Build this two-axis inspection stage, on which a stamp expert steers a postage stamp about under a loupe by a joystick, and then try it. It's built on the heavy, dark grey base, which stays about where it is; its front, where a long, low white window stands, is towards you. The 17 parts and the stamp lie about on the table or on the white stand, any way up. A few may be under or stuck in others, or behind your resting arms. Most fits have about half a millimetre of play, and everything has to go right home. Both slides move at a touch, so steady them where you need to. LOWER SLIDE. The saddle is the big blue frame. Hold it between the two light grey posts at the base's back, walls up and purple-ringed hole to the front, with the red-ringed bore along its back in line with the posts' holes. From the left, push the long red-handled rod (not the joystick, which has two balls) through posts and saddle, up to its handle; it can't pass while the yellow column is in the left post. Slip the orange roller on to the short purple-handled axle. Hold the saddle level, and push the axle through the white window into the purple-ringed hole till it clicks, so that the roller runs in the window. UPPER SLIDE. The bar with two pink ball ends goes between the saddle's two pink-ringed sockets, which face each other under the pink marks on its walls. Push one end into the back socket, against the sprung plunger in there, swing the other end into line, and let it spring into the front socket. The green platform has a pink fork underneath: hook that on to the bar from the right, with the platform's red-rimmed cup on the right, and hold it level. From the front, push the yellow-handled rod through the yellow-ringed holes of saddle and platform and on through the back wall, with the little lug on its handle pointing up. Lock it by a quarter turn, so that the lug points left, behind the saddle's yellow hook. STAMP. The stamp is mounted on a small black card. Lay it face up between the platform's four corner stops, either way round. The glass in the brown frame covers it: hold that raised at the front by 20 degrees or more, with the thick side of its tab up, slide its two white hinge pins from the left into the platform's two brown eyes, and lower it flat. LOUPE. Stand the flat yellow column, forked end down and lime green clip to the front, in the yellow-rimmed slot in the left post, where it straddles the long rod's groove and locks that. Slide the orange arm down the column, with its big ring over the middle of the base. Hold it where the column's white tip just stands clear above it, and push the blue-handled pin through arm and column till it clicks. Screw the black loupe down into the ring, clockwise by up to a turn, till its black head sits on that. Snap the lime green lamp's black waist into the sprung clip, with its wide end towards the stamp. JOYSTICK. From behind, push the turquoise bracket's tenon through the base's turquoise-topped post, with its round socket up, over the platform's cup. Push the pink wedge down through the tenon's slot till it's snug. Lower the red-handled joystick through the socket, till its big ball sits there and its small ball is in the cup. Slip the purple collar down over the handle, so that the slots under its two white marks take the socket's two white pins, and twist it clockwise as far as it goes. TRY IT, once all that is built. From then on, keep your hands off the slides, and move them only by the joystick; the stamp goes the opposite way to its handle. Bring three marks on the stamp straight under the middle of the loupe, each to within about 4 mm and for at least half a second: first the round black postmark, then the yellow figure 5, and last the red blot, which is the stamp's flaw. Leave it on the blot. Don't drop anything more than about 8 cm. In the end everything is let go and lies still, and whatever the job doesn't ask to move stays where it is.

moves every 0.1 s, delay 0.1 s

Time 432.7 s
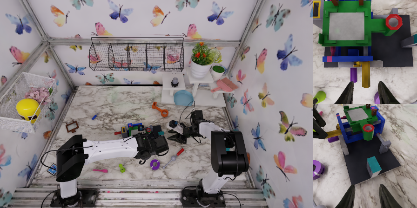C550 R521699356420558514518500598037 L486698337490586549598501519040

L504507507
L502509505
L500509505
L498510504
L497509503499500502500
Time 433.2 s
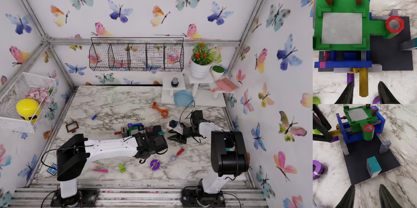C550 R521699356420558514518500598037 L487700339492586550598498519040

L496509502
L497508502499500503500
L497506502
L498505501
L499503501
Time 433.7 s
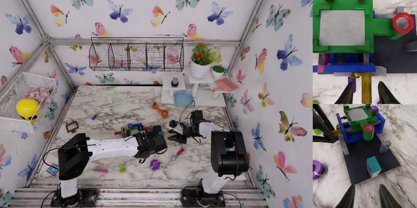C550 R521699356420558514518500598037 L486702340490586549598501519040

L499502500
L499502500
L499502500
L499502500
hold
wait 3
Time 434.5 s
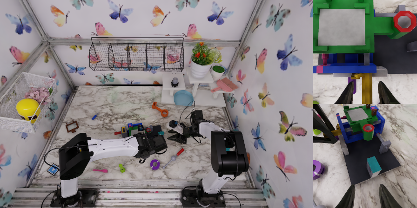C550 R521699356420558514518500598037 L486703340489586549598501519040

L500500501500500500495
L500500500500500500495
L500500500500500500495
L500500500500500500495
L500500500500500500495
L500500500500500500495
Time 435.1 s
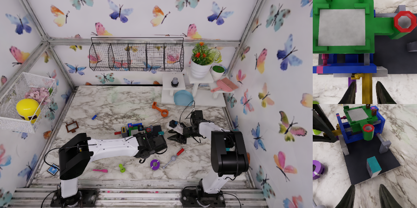C550 R521699356420558514518500598037 L485703340489586549598501519033

L500500500500500500495
L500500500500500500495
L500500500500500500495
L500500500500500500495
L500500500500500500495
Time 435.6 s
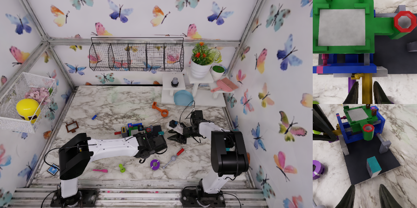C550 R521699356420558514518500598037 L485703340489586549598501519024

L500500500500500500495
L500500500500500500495
L500500500500500500495
L500500500500500500495
L500500500500500500495
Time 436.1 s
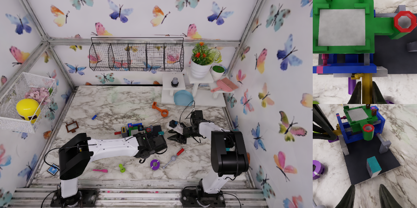C550 R521699356420558514518500598037 L485703340489586549598501519016

L500500500500500500495
L499500500500500500495
L499500500500500500495
L500500500500500500495
L500500500500500500508
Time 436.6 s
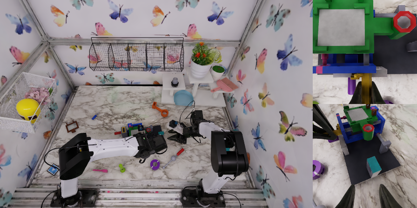C550 R521699356420558514518500598037 L486703340489586549598501519014

hold
hold
hold
L515496505503501483500
L530492510506502466500
L530488509508502458500
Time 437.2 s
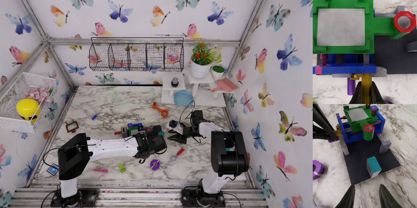C550 R521699356420558514518500598037 L486703340494586550598496519014

L531484509508503454500
L530481509509503454500
L529477509510504454500
L528474508511504453500
L526470508511504453500
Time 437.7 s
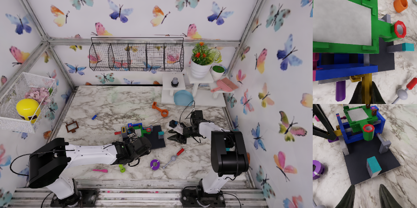C550 R521699356420558514518500598037 L486703340530577557587454517014

L522470507511503455500
L518471507511502458500
L508485504508501470500
L499498502504500481500
L500499502502500489500
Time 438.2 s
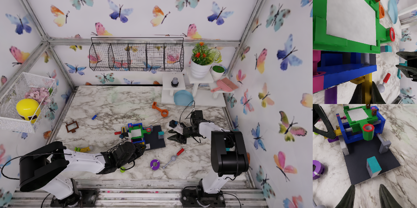C550 R521699356420558514518500598037 L487702340556555562563423511015

L501499502500499493500
L500499502500499497500
L500499502
L500499502
L500499502
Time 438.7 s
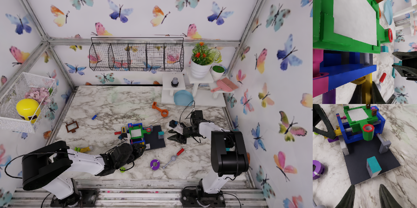C550 R521699356420558514518500598037 L487702340560551562558419510015

L500499502
L500499502
hold
hold
hold
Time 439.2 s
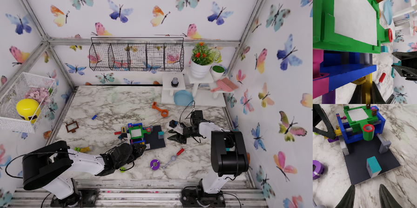C550 R521699356420558514518500598037 L487702340560550562557419510015

L501500499
L502500497500501500500
L502500497500501500514
L501500497500501501513
L502499498500501500508
L504495498
L504494498
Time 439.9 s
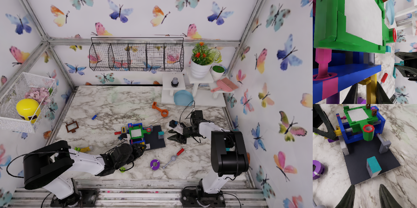C550 R521699356420558514518500598037 L486704340559552562558420511027

L504494498
L504494498
L504495498
L504495499
L503495500
L502495500
L503495500
L502495501
L502495500
L502495501
L502496501
L502497500
L502498500
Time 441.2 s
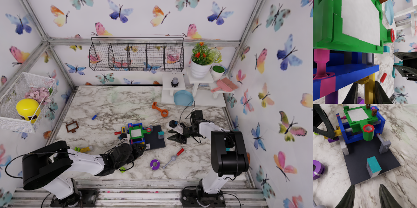C550 R521699356420558514518500598037 L486703340560551562558419511027

L502498500
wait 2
L495500495499500502500
L491500491499500503500
L487501488498500504500
L485506488497499505500
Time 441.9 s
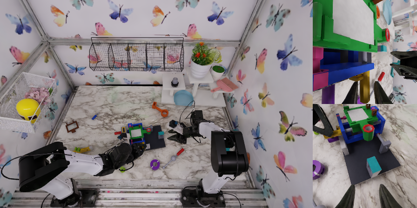C550 R521699356420558514518500598037 L486700339560550562557419510027

L485504489498499503500
L487498490500499500500
L488500492
L491504495
L492509497499498503500
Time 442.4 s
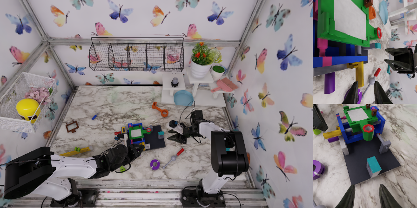C550 R521699356420558514518500598037 L484696336562548562556417509027

L492512498498498503500
L493512498498498503500
L493511498498498503500
L494510498499499503500
L496508499
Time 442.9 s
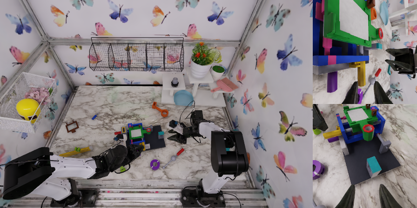C550 R521699356420558514518500598037 L483697336561549562556418510027

L498505499
L499503500
L500502500
L500502500
hold
hold
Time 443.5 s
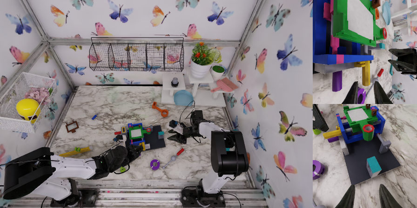C550 R521699356420558514518500598037 L482698335560550562557419511027

hold
hold
L488498493497497508511
L476496486494495515511
L469471478494495514524
L468447475496495509518
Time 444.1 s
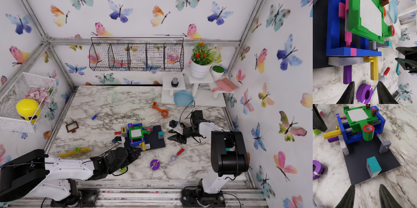C550 R521699356420558514518500598037 L479700333556556561563424513037

L457441477497495507525
L446449479495494508516
L430470492493487510517
L422483502491482511509
L418498512489476511509
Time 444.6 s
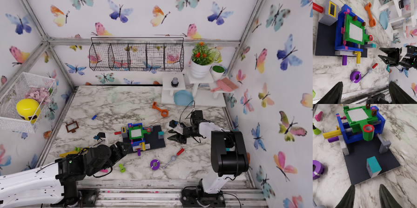C550 R521699356420558514518500598037 L464674326551558564563425518076

L420505514487474510505
L424511511484473507500
L427513507483472504500
L429516500482470502500
L430515493482469501500
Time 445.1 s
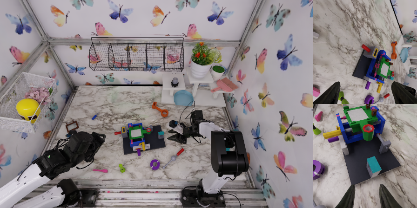C550 R521699356420558514518500598037 L435676334519570569557435550082

L437511487484471499500
L443507484486472499500
L457505482489478498500
L467504482490482498500
L474505477489484495500
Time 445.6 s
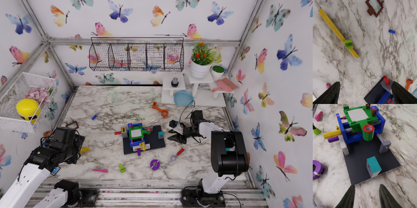C550 R521699356420558514518500598037 L406683332487583554526451583082

L475506473488482493500
L472507464487476490500
L471507458486471488500
L476505458488472489500
L484503462490476489500
